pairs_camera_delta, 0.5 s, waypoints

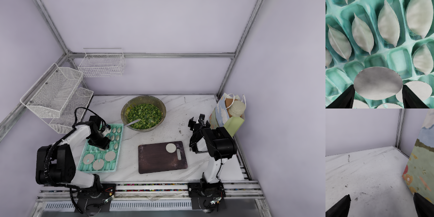R 262 83 959, 32 -59 74, 95 23 -22, 93. L -385 241 875, -1 62 78, 95 24 -18, 65. Camera 876, 0 -64 -77

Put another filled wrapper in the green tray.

R: rotation rx=+0.1 ry=+0.0 rz=+0.1 | L: position x=-1 y=+14 z=+10 rotation rx=-1.8 ry=+0.2 rz=-0.6 grip=-2
